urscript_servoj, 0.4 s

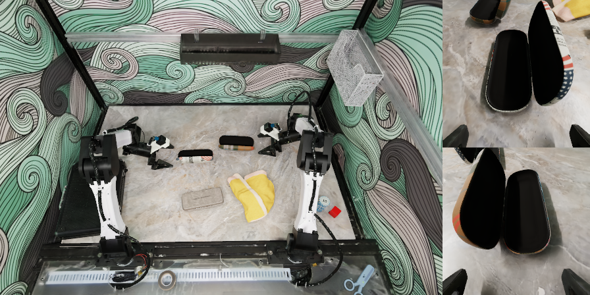R joints -8 146 111 -64 -60 -98, 470 -227 29, 7 86 -50, 100 -8 -1, 90. L joints 5 130 84 -46 60 92, 406 183 30, 4 -87 -50, -100 -5 1, 92. Camera -162 -30 933, 56 -1 -83, -2 -100 1
servoj([-0.1464, 2.5404, 1.9439, -1.1111, -1.0405, -1.7044]) # right
rq_move(6) # right
servoj([0.0806, 2.2754, 1.4648, -0.7950, 1.0433, 1.6013]) # left
rq_move(3) # left

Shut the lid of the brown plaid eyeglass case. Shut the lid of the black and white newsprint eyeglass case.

servoj([-0.0679, 2.5145, 1.8527, -0.9140, -1.0417, -1.5530]) # right
rq_move(2) # right
servoj([-0.0014, 2.2921, 1.4288, -0.6107, 1.0362, 1.4581]) # left
